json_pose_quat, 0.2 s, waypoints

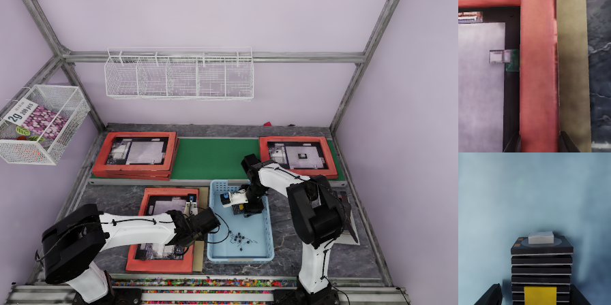R 305 -127 22, -7 25 -97, 98 18 -3, 51. L 231 69 31, 51 7 -86, 0 -100 -9, 31. Camera -108 -61 873, 63 0 -78, 0 -100 1
{"right": {"position": [0.305, -0.127, 0.022], "rotation": [0.109, -0.638, -0.759, -0.072], "gripper": 0.051}, "left": {"position": [0.231, 0.069, 0.031], "rotation": [0.041, -0.963, 0.013, -0.265], "gripper": 0.031}}

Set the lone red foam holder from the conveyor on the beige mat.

{"right": {"position": [0.309, -0.125, 0.022], "rotation": [0.105, -0.633, -0.762, -0.083], "gripper": 0.052}, "left": {"position": [0.231, 0.068, 0.033], "rotation": [0.042, -0.962, 0.014, -0.271], "gripper": 0.000}}
